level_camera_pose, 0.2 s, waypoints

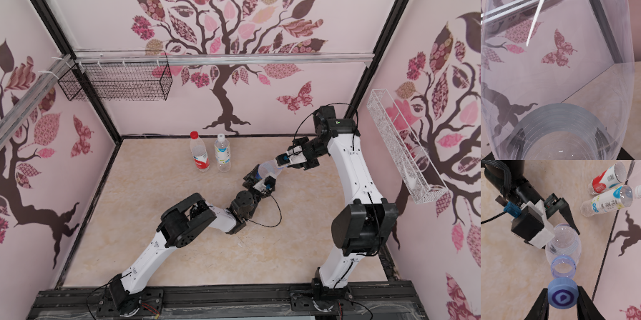R 163 625 513, -49 83 26, -34 -46 82, 30. L 92 758 564, 42 -14 90, 81 49 -31, 67. Camera 881, 0 77 64, 100 1 0
R541656378451583526466454582030 L523689391542486590581549469067

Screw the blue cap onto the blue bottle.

R538657377450582528467452582019 L523689391542486590581550469059
